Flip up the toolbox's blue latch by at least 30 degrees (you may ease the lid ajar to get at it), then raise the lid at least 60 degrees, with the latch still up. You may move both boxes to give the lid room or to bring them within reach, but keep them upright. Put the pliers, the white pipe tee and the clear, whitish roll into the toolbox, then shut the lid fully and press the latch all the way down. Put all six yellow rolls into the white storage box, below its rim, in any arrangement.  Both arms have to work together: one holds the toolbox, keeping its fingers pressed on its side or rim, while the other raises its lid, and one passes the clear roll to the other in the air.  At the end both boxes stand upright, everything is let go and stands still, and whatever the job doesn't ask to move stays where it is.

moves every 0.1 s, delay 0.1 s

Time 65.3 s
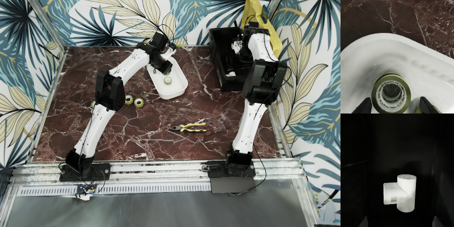C562 R583685415499598522599498514069 L497698425533586539574502433055

R491448479503495501500 L495460495505510499500
R493454485504496501500 L494467495504508499500
R488456481505494501500 L492468492504508500500
R484462474504492501500 L491467489504509500500
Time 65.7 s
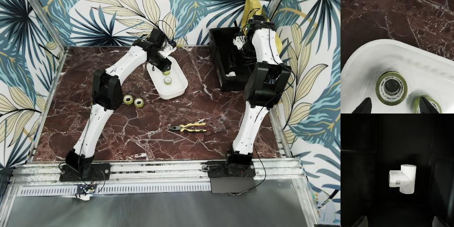C562 R582674411498597524598498518069 L496693424536585538569503427055

R480462467503489501500 L490464488505511500500
R483471473503491501500 L493464493505508499500
R477481472503489502500 L491465492505508498500
R473492467502487502500 L489467490505509499500
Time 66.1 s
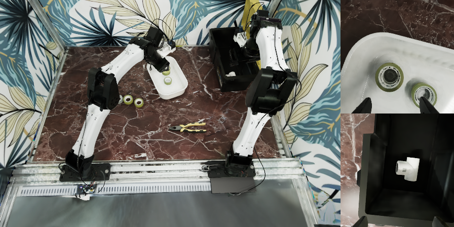C562 R579664403496596527597497525069 L494689421538586536562505422055

R468495462502485502500 L486467486504511499500
R476491475504488501500 L490466492505508498500
R476493479506487501500 L488467489505509498500
R474501478506486501500 L485470485505509499500
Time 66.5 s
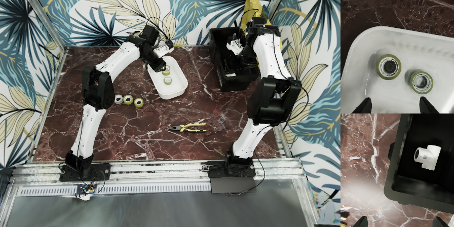C562 R571663392491596525593499536069 L491685418540586533556506417055

R469508470504484502500 L482471481504510500500
R475502479505487502500 L487470489505508498500
R476502482506487502500 L486470489506508497509
R474506481506485502500 L483475484505508498509
